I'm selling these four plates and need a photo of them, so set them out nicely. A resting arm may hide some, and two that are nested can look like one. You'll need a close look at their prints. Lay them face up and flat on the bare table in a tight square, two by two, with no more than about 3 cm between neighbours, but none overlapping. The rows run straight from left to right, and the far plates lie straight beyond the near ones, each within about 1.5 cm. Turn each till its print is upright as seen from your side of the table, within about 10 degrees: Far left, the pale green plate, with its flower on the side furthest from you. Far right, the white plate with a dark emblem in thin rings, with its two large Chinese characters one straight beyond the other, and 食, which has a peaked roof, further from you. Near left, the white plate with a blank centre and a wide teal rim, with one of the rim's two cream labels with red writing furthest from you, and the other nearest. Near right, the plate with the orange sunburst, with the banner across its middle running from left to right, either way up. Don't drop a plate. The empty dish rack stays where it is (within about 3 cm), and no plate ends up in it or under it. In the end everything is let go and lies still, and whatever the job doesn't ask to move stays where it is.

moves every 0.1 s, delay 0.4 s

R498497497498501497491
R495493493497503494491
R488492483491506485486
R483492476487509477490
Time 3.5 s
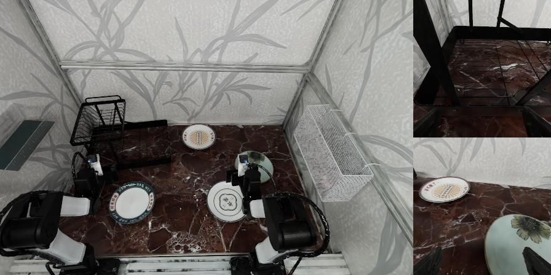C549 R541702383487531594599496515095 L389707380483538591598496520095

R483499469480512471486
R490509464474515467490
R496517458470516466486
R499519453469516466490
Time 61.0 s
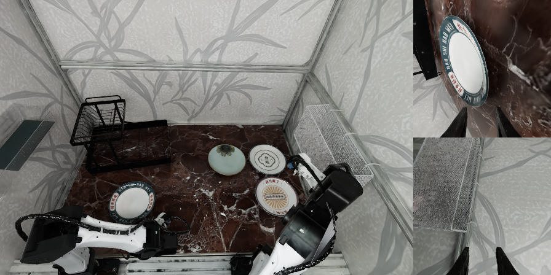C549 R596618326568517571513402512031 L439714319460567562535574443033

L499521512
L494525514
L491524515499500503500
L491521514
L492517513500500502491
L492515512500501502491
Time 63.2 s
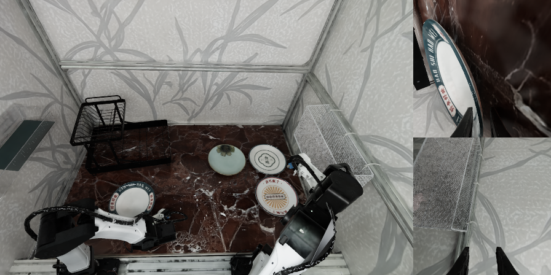C549 R596618326568517571512402512031 L436725328460567563535574443020

L500500499499500500494
L501503496497499498495
L501504496497499498495
L500490499
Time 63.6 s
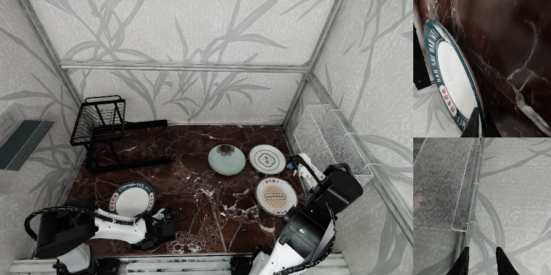C549 R596618326568517571512402512031 L436724329460565565533576445006

L498475502498499499495
L497460505499500500495
L497450508500501501495
L508451510504507501495
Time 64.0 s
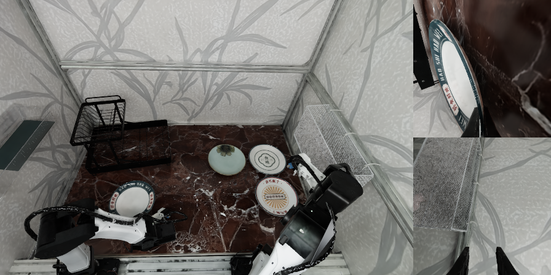C549 R596618326568517571512402512031 L436724329460565565533576445005

L517455510505511501495
L535463509507519500495
L549466509509525498495
L566468508511533496495
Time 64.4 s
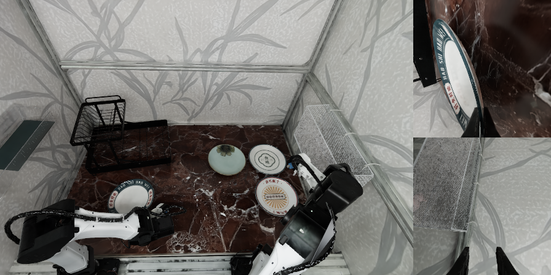C549 R596618326568517571512402512031 L437713330463568563539573443005

L576468508513537494495
L582467509514540494495
L585466509515541494495
L584468509514542496495
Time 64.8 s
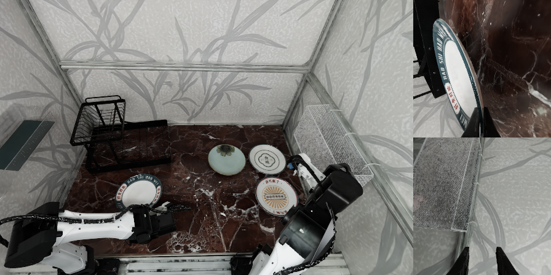C549 R596618326568517571512402512031 L447708331477569569527572436005

L583471508514544497495
L584476510513545498495
L585480511512546499495
L586482515511546499495
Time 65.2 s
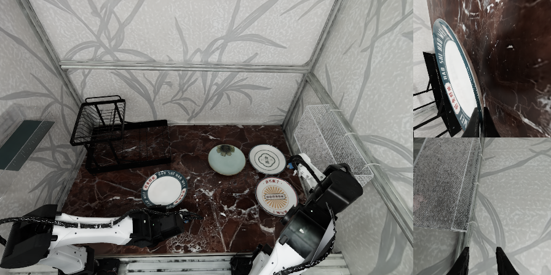C549 R596618326568517571512402512031 L468704333507565576503576435005

L591477516511547496495
L592471515511545491495
L589470513510543488495
L572478508509535489495
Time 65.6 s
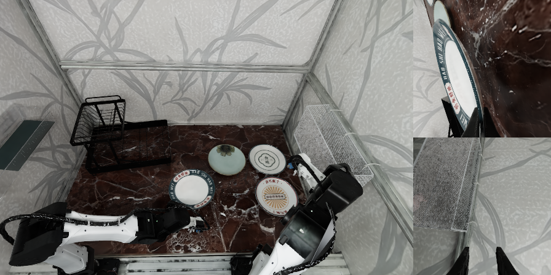C549 R596618326568517571512402512031 L487707336534565567470576442005

L558486506508528489495
L539496502507519491495
L528502501506512492495
L520501503505507493495
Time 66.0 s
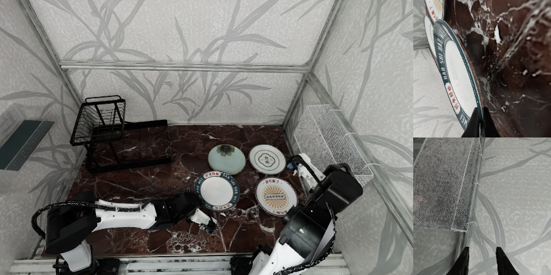C549 R596618326568517571512402512031 L508709342557565550451576457005

L516500504505504493495
L513499504504503494495
L510501504503502495495
L511495504504502494495
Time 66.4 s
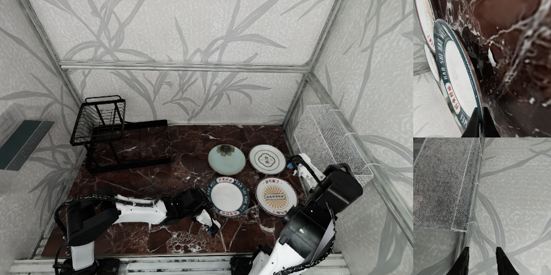C549 R596618326568517571512402512031 L513718341562567541443574464005

L510494504503501494495
L508493503503501495495
L508493503503501495495
L508493503503501495495
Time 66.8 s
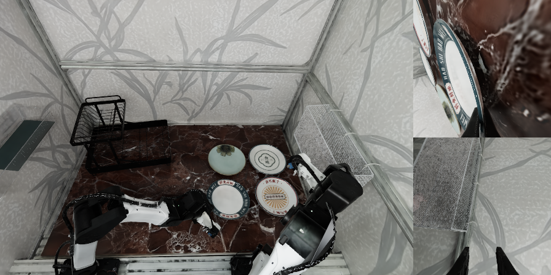C549 R596618326568517571512402512031 L514721341563567540443574465005

L508493503503501495495
L508492503503501496495
L507492503502501496495
L506492503502501497495
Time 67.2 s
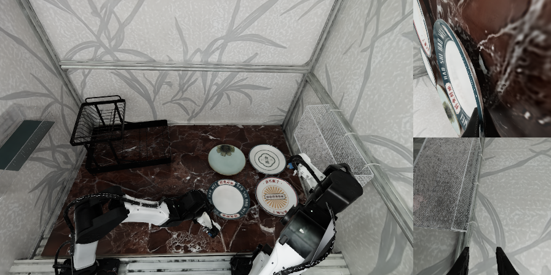C549 R596618326568517571512402512031 L514721341563566540443575465005

L505492502502501497495
L504494502
L503495502
L501497501
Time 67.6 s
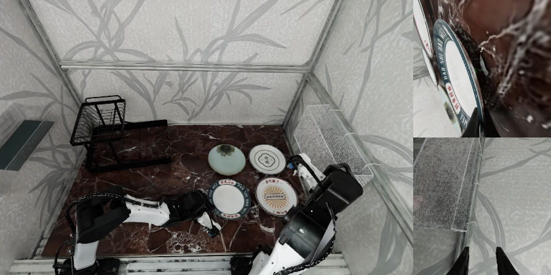C549 R596618326568517571512402512031 L515721341564565540444576467005

L501497501
L501498501
L501498501
L501498501
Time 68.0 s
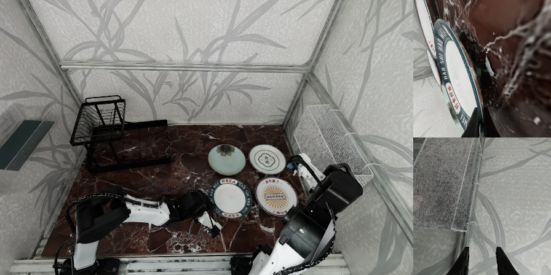C549 R596618326568517571512402512031 L516720341566563541445577468005

L501498501
hold
L501498500
hold
L501498500
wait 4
L501502502
L503505504500499499495
L500512503499499500495
L497521502499499502495
L495521500498500503495
L494518499498500503495
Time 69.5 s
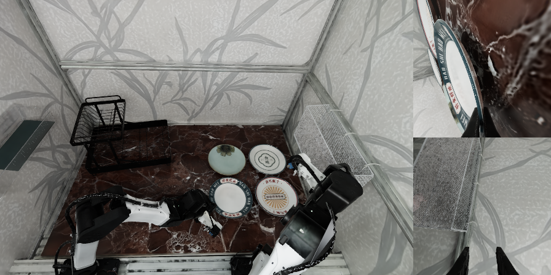C549 R596618326568517571512402512031 L517719342566563541446578468005

L494513498498500503519
L494512498499500503519
L494512498499500503515
L494513498499500503500
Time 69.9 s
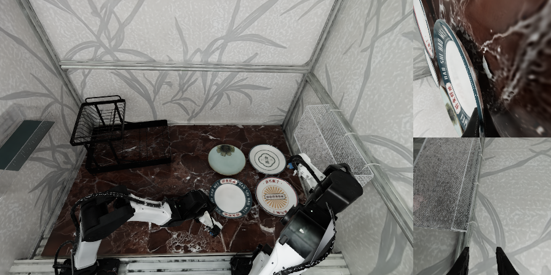C549 R596618326568517571512402512031 L517722342566563541445577468005

L494513497498500503500
L493514497498500503500
L486507493498500504509
L479499489498500503509
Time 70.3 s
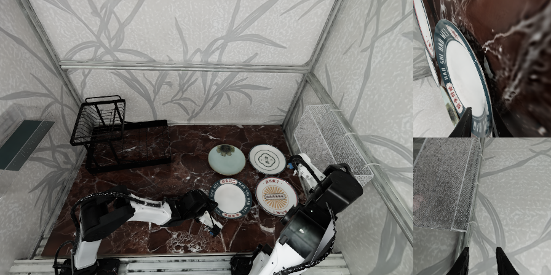C549 R596618326568517571512402512031 L517722343566563541446578468023

L473475486499499503505
L471450485
L463436497499496501500
L452437509498492502500
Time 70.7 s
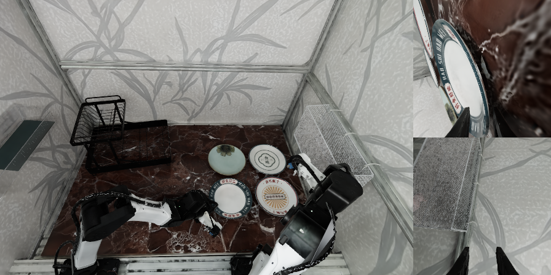C549 R596618326568517571512402512032 L515724342565564541445577467031

L445461514496490506500
L445484514494490510500
L456501505493493510500
L464506501494495509500
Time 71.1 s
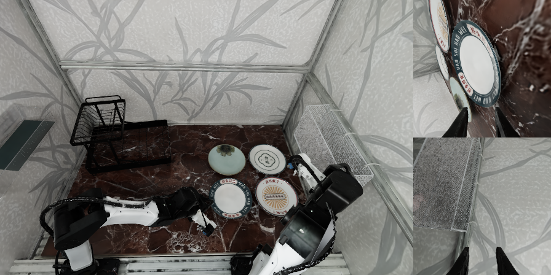C549 R596618326568517571512402512032 L507703341567560544449580468031

L476506496495498506500
L484504494496499504500
L490503492497500503500
L491502492498500503500
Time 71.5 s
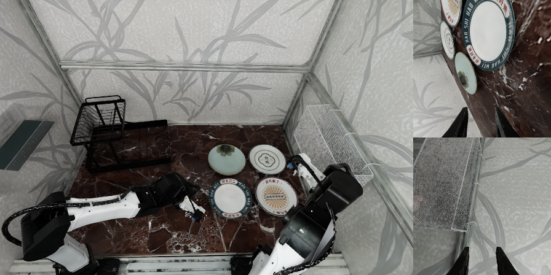C549 R596618326568517571512402512032 L494697347560564549449577461031

L492501493498500502500
L492500493
L494500495
L496500496
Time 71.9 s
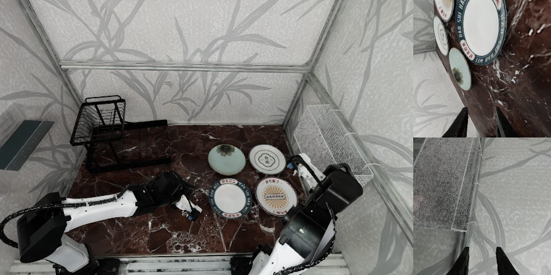C549 R596618326568517571512402512032 L492697347558566548448575459031

L499501498
L500502498
hold
hold
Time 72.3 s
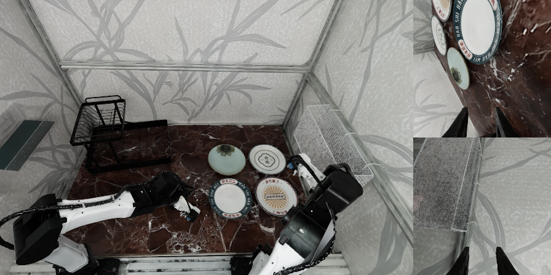C549 R596618326568517571512402512032 L491697346557567548447574458031

hold
hold
hold
hold
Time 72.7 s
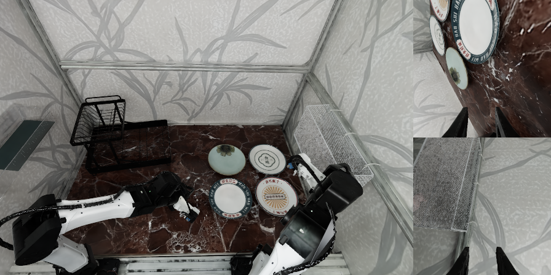C549 R596618326568517571512402512032 L490698346557568547447574458031

hold
hold
hold
hold
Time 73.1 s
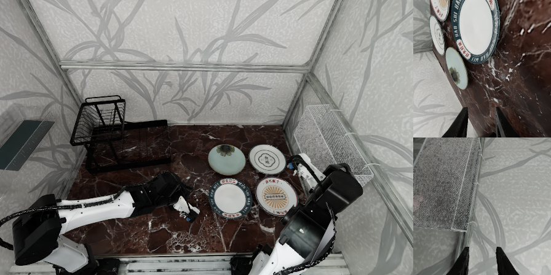C549 R596618326568517571512402512032 L490698346557568547447574458031

hold
hold
hold
hold
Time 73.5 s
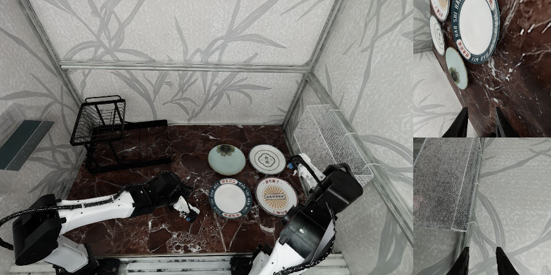C549 R596618326568517571512402512032 L490698346557568547447574458031

done
